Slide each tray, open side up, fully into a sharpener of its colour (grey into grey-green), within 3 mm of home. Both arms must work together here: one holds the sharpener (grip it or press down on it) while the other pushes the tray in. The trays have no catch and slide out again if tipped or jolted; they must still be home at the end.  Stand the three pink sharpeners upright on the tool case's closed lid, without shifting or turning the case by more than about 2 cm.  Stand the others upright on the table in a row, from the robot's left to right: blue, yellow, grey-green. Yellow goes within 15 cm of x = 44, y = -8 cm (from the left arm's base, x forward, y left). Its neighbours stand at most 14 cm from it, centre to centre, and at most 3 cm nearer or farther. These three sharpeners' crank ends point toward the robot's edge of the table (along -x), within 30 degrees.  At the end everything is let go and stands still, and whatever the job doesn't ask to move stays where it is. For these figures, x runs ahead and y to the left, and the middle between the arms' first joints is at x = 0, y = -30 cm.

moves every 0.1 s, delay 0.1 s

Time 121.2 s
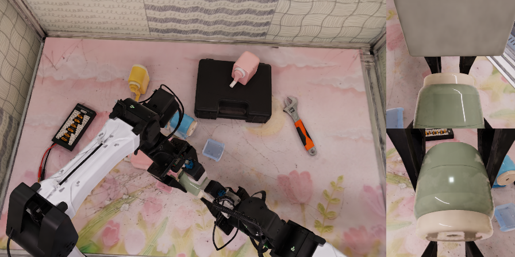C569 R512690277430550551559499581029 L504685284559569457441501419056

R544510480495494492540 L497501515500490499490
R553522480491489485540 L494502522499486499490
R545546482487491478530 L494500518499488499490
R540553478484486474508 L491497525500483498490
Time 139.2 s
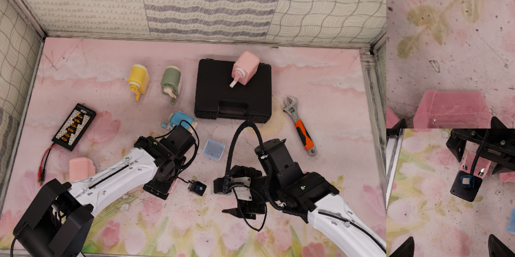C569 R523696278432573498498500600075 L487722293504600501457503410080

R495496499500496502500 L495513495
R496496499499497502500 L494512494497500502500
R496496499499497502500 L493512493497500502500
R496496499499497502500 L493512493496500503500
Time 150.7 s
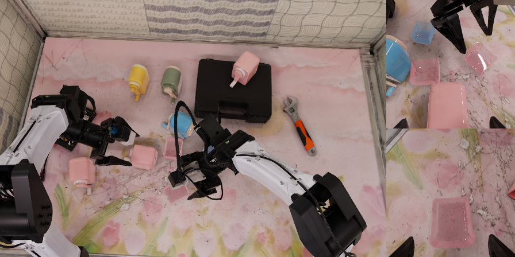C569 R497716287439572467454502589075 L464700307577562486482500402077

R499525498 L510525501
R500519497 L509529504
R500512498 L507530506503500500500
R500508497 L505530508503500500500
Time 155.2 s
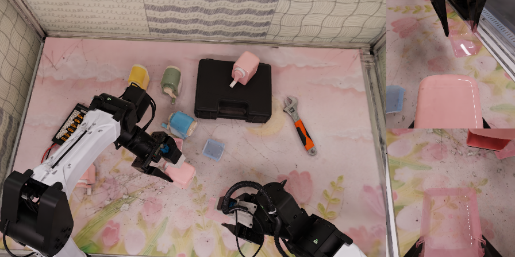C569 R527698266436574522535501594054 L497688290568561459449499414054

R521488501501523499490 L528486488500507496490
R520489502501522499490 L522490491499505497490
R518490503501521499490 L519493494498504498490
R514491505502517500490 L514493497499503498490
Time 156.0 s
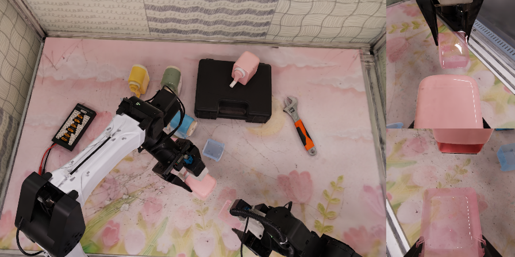C569 R533697262447578534557502582054 L508686284564560451439500421054

R491482516506507505490 L505494500
R489478518507506506490 L504494501
R486476518507505507490 L503494502
R486474518508504508490 L503494502
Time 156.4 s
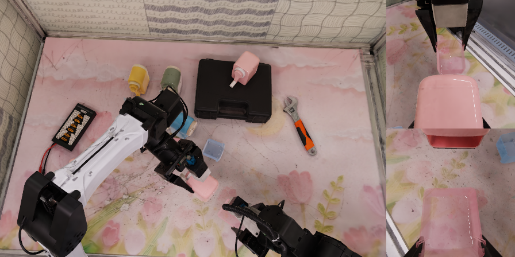C569 R533699264451580534559502581054 L508686284563559450438500421054

R488475516508504508490 L503494502
R490475514508503508490 L502495501
R491475514508503508490 L502497501
R491476513508503508490
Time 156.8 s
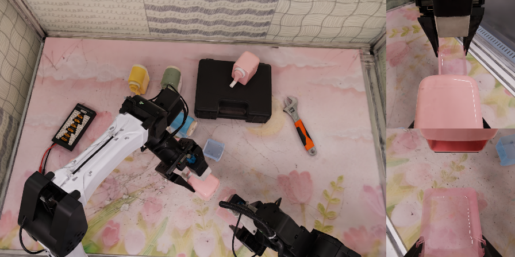C569 R532699264451580534559502581054 L509684284564558450439500421054

R491476513508503508490
R492479512507503507490
R495484508505503505490
R498492504502502503490
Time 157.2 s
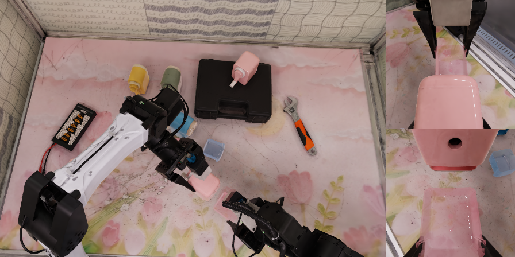C569 R530694267447575540561500579054 L509684284565558450439500421054

hold
hold
R501502499
R501502499
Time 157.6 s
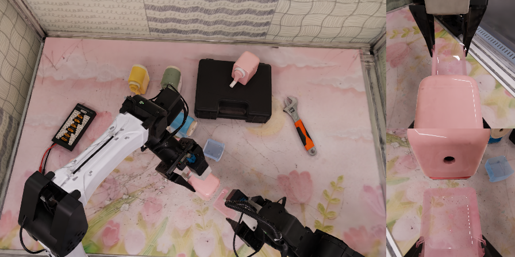C569 R529693268447574541562500579054 L509684284565558450439500421054

R501502499
R501502499
R501502499
R501502499
R501502499
R501502499
R501502499
R501502499
R501502500
R501502500
R501502499
R501502499
hold
R497502502
R493503504
R490502506
R487498509
R487490508
R487481508502501504490
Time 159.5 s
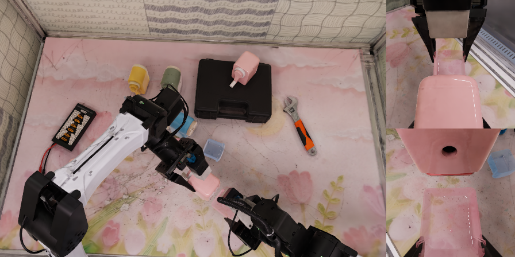C569 R529696268450577539562500579054 L509684284565558450439500421054

R489479507503501505490
R492485505502500504490
R495493502
R495494502
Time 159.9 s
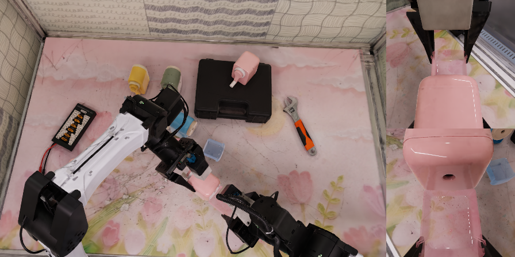C569 R527693270448575541562501578054 L509684284565558450439500421054

R495494502
R496494502
R496494502
R496495502
R495497503
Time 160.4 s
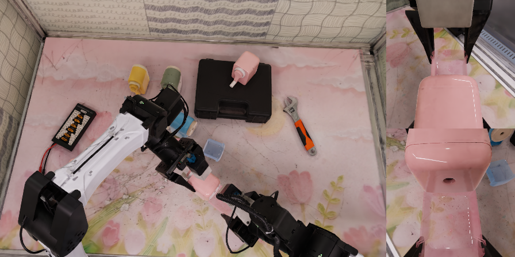C569 R526692270448575541562501578054 L509684284565558450439500421054

R493496505
R491497506
R490497507
R491498507
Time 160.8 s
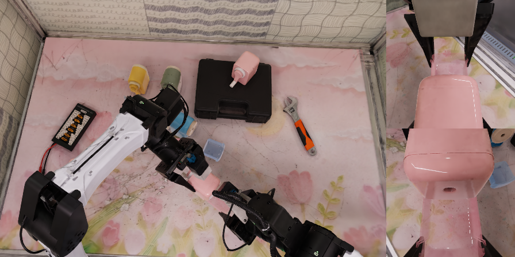C569 R525692272448575540562501578054 L509684284565558450439500421054

R491498507
R494498505
R493499505
R493500505
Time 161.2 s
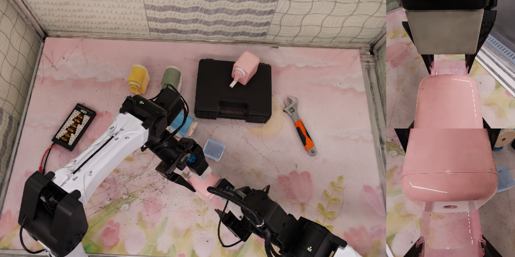C569 R523692273448575541562501578054 L509684284565558450439500421054

R494500505
R496499503
R498499502
hold
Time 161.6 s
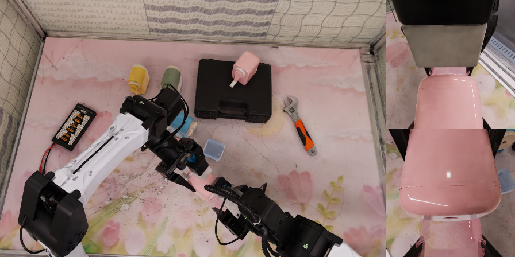C569 R521692274447574541562501578054 L509684284565558450439500421054

hold
R500499501500500500514
R500499501500500500514
R500499501500500500513
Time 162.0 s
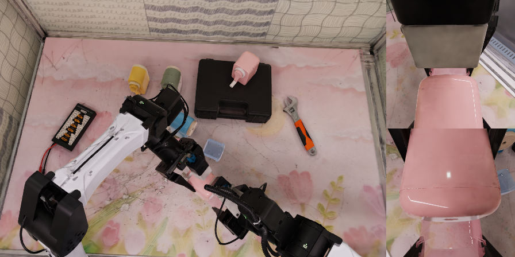C569 R521692274447574541562501578066 L509684284565558450439500421054

hold
R501502499
R501502499
R503502498501500501500
R504502496502500502500
R510502492504500506500
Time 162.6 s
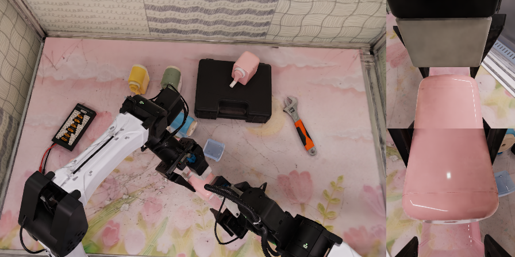C569 R521692274446573542562501578067 L509684284565558450439500421054

R517504489507500510500
R516505489506500509500
R511503493505500507500
R503501497503500504461
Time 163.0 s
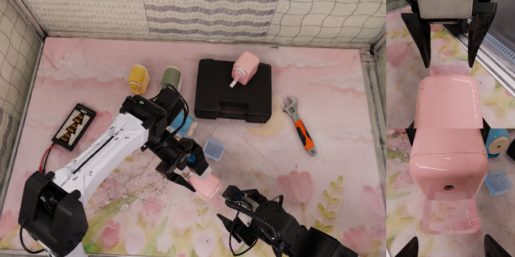C569 R525692271441566546562501578067 L509684284565558450439500421054

R502504498502500502461
R502506498501500501478
R503506498
R503507498
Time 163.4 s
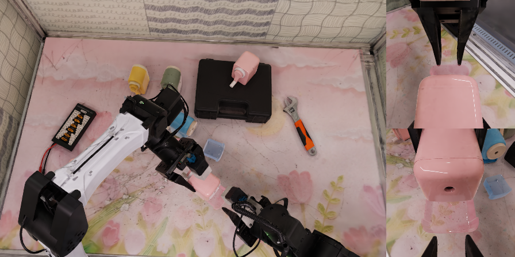C569 R525691271439563548562501578029 L509684284565558450439500421054

R503506498
R499506501
R494503504
R490502507
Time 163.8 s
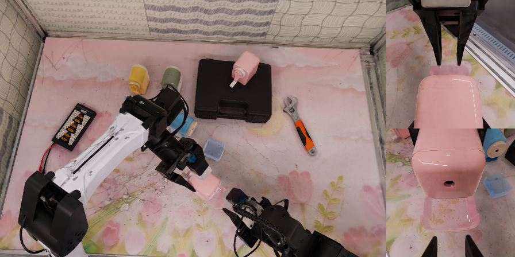C569 R525692271439563548562501578029 L509684284565558450439500421054

R488500508
R487497510
R486494510
R487487509502500503500
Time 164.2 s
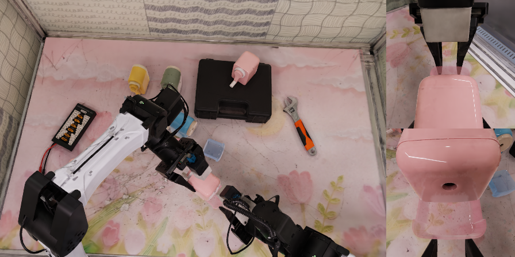C569 R523696272441566546562501578029 L509684284565558450439500421054

R487486510502500503500
R488488509502500503500
R489490509
R489492508
